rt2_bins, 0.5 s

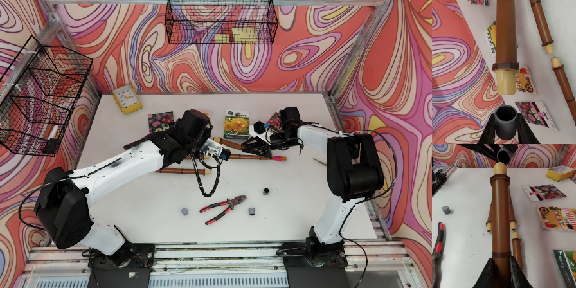R 336 -97 132, 0 93 -36, 100 0 1, 19. L 341 46 199, 69 -28 -66, -55 40 -74, 21. Camera -144 14 854, 57 -1 -82, -1 -100 1

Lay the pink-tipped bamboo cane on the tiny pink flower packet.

0 128 128 128 128 128 128 255 128 122 122 127 129 125 254
